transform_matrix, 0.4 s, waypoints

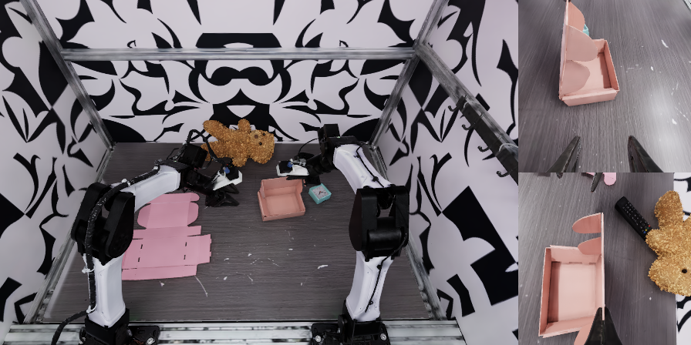R 438 -169 162, 20 63 -75, 92 15 36, 1. L 389 11 120, -1 -80 -60, -100 0 2, 45. Camera -120 -52 878, 63 -2 -78, -1 -100 1
right matrix: -0.337 0.921 0.196 0.438 0.765 0.147 0.627 -0.169 0.549 0.361 -0.754 0.162; gripper: 0.001
left matrix: 0.015 -1.000 -0.006 0.389 -0.599 -0.004 -0.801 0.011 0.801 0.015 -0.599 0.120; gripper: 0.045

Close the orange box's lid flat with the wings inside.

right matrix: -0.482 0.795 0.369 0.408 0.726 0.125 0.677 -0.168 0.492 0.594 -0.637 0.152; gripper: 0.000
left matrix: 0.013 -1.000 -0.015 0.389 -0.602 0.005 -0.799 0.010 0.799 0.019 -0.601 0.121
